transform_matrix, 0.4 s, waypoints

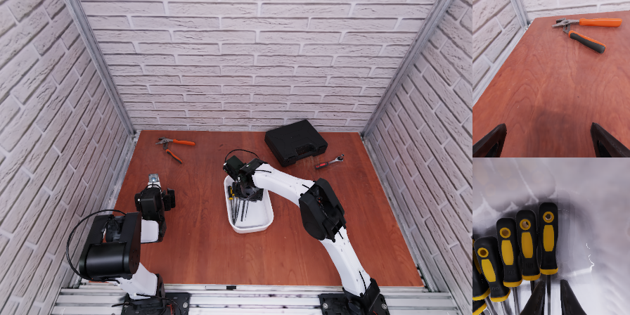R 375 7 22, 23 -8 -97, -17 -99 4, 14. L 371 373 55, 83 30 -47, 24 -95 -19, 85. Camera -118 66 886, 63 0 -78, 0 -100 1
right matrix: 0.958 -0.166 0.232 0.375 -0.152 -0.985 -0.077 0.007 0.242 0.038 -0.970 0.022; gripper: 0.014
left matrix: 0.509 0.240 0.826 0.371 -0.044 -0.952 0.304 0.373 0.859 -0.191 -0.474 0.055; gripper: 0.085

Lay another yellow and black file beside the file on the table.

right matrix: 0.961 -0.171 0.219 0.374 -0.159 -0.985 -0.072 0.007 0.228 0.034 -0.973 0.019; gripper: 0.011
left matrix: 0.509 0.240 0.827 0.371 -0.044 -0.952 0.304 0.373 0.860 -0.191 -0.474 0.056
